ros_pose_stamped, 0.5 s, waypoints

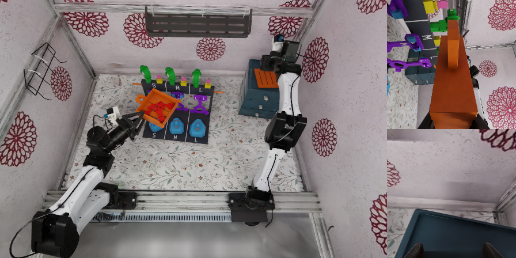R 599 -400 282, 83 3 -56, 4 -100 0, 60. L 279 163 279, 73 -69 3, -7 -3 100, 36. Camera -150 -33 972, 48 -1 -88, 0 -100 2
right_pose: {position: {x: 0.5994, y: -0.3996, z: 0.2819}, orientation: {x: -0.883, y: -0.018, z: -0.469, w: 0.007}}
right_gripper: {position: 0.0599}
left_pose: {position: {x: 0.2793, y: 0.1634, z: 0.2787}, orientation: {x: 0.649, y: 0.253, z: 0.306, w: 0.649}}
left_gripper: {position: 0.0358}

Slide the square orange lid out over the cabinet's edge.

right_pose: {position: {x: 0.6021, y: -0.4020, z: 0.2677}, orientation: {x: -0.891, y: -0.021, z: -0.454, w: 0.012}}
right_gripper: {position: 0.0602}
left_pose: {position: {x: 0.2792, y: 0.1633, z: 0.2790}, orientation: {x: 0.649, y: 0.253, z: 0.306, w: 0.649}}
left_gripper: {position: 0.0000}
